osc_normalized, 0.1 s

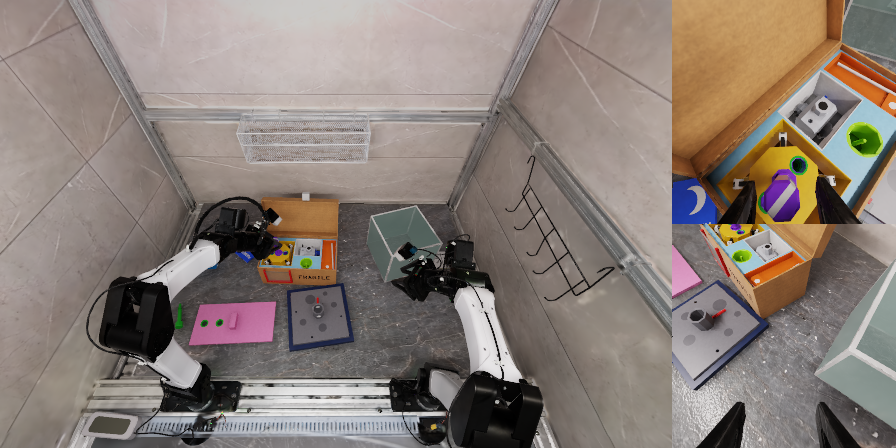R 267 -242 200, 47 60 -65, 79 -62 -1, 49. L 413 145 168, 49 -55 -68, -74 -67 0, 41. Camera -131 -48 905, 65 -1 -76, 0 -100 1

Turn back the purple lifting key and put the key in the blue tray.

[0.000, 0.000, 0.000, 0.000, 0.000, 0.000, -0.05, 0.002, -0.002, 0.000, 0.000, 0.000, 0.000, 0.16]
